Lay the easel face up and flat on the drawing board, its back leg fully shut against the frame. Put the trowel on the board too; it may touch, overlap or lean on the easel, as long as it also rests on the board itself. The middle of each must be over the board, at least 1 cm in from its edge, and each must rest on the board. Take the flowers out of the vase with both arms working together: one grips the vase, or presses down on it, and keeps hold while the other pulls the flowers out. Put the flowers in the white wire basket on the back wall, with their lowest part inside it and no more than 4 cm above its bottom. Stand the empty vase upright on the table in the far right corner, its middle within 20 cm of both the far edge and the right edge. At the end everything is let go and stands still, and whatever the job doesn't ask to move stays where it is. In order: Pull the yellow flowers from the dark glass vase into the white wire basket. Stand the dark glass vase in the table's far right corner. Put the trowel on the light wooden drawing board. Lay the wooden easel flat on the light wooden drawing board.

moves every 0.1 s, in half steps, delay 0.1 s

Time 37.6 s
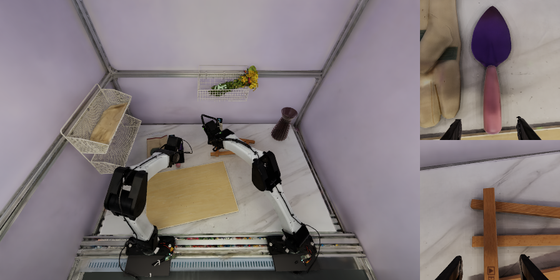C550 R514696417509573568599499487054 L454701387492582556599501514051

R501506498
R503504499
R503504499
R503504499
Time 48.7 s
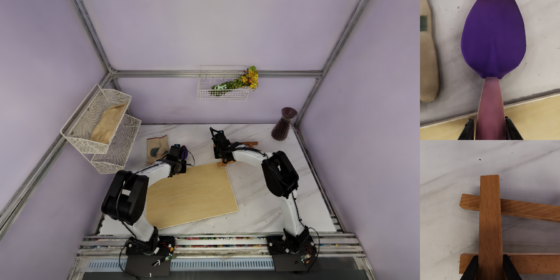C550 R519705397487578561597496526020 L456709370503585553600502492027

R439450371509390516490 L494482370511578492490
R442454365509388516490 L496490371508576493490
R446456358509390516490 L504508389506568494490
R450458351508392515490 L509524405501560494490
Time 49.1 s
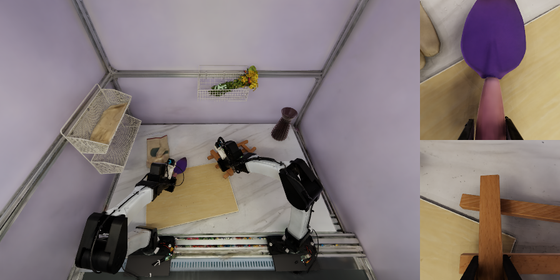C550 R516704376459578546574499567020 L451708350519582555593503463027

R453462344507396517490 L517536437498546495490
R455468336505396516490 L521536461499532493490
R461478326503396515490 L522522484502522492490
R465484321500398513490 L518508500505514491490
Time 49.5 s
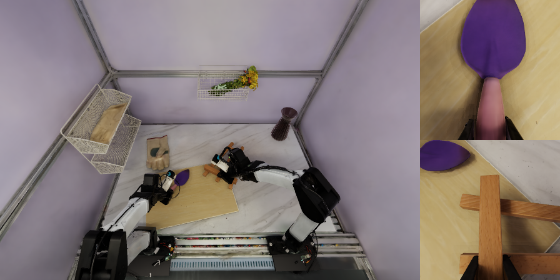C550 R513702356441577525538499593020 L451715342527583548586502449027

R473494325498404512490 L513500505505510491490
R478498332495410513490 L512498499504508493490
R486510359493426512490 L511498497501508494490
R489516383493438512490 L511498497499506493490
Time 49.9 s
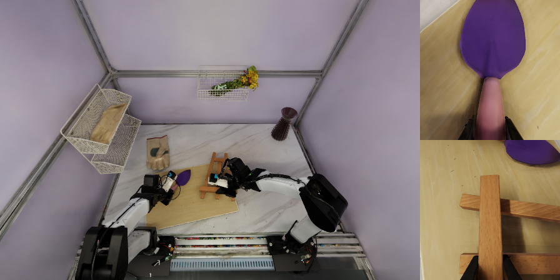C550 R510705335436577500499499600020 L452715343528582550585502448027

R493520419493458512490 L510498494499506493490
R491522443493470512490 L509498496499504493490
R489514460493478514490 L507498495500504496490
R487510468491482513490 L505498498
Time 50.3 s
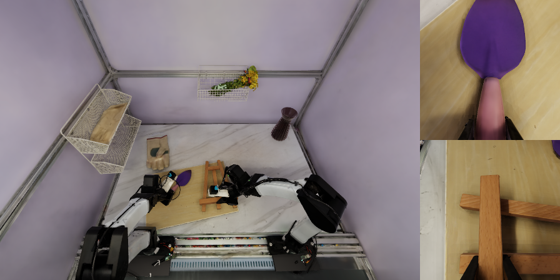C550 R511709329436577493487498599020 L453715342531581549584500446027

R488502467489484512490
R492500464487486511490
R495498463486486509490
R495498463486488509490
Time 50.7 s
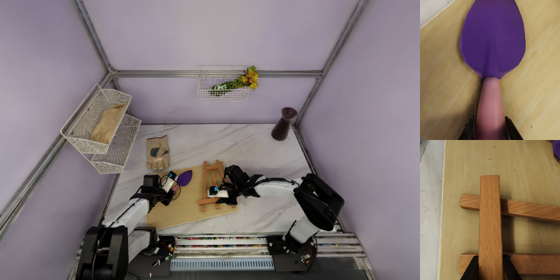C550 R510710329435576493486496599020 L453715342532581549584500445027

R495498463486488509490
R495498463486488509490
R496498464487488507490
R496496469487490507490
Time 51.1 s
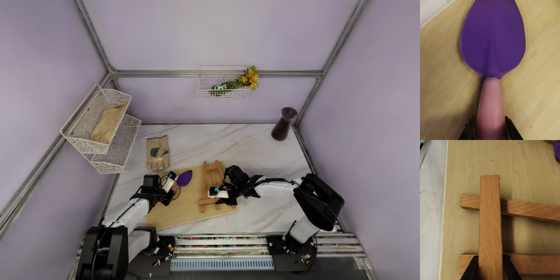C550 R509710328434575492484497599020 L453715342532581549584500445027

R499498472488492505490
R500500478490494502490
R502500483491498500490
R504502488492500498490
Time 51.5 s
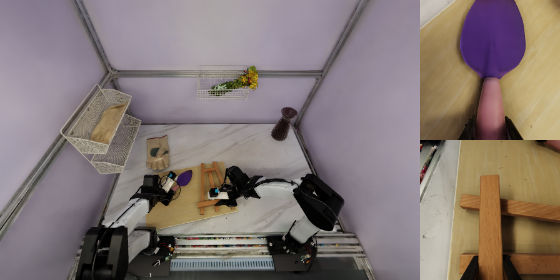C550 R508709325432572487479498598020 L453715342532581549584500445027

R506504494493502496490
R507504495493502496490
R507504495493502496490
R506504497495502497490
R505504496
R505504498
R505504498
R504504497
R504504497
R504504497
R505504498
R504504497
R505504496
R503502495497502496530 L500500500500500500521
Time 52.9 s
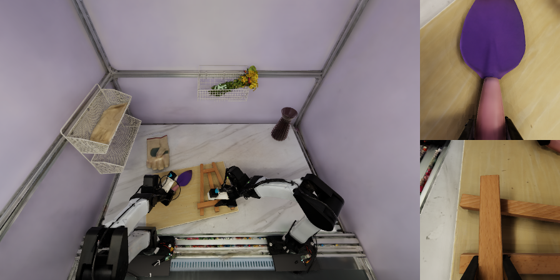C550 R508709325432572486479498598020 L453715342532581549584500445027

R505502496497502496530 L500500500500500500521
R504496502501500498524 L500498500500500500518
R492484520513498505500 L500496500
R493460526518498505500 L497480496
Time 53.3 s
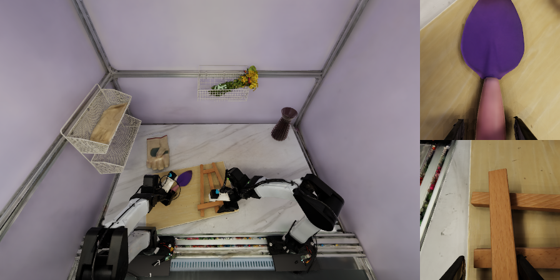C550 R511711321435573480481510598049 L453715342532581549584500445046

R495440527520498506500 L497464494
R504408540524502510500 L494432490
R510384555529508518500 L494408490
R523380580535522523500 L495400484
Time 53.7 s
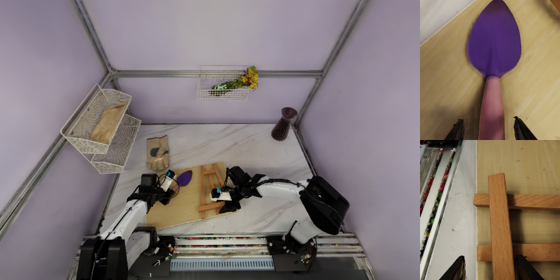C550 R514703321435573481484511598049 L451706343531579553585502447046

R535390596538534527500 L499410477490504497500
R548406616544552532500 L502438470486504497500
R557420627547566536500 L506458472486504497500
R561422641552576539500 L509480475488506498500
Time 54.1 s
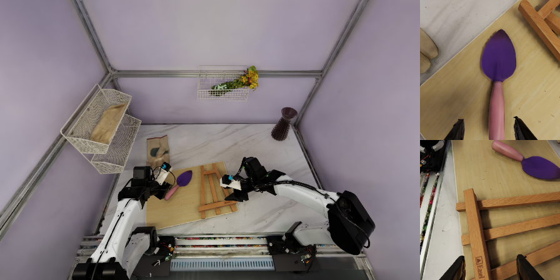C550 R523691332424565503507503600049 L450692342530580553585503447046

R560410661559584542500 L508490484490506497500
R562396670565592543500 L507494490495506497500
R566384675569596545500 L507492495497504496500
R574370677571600546500 L507490499
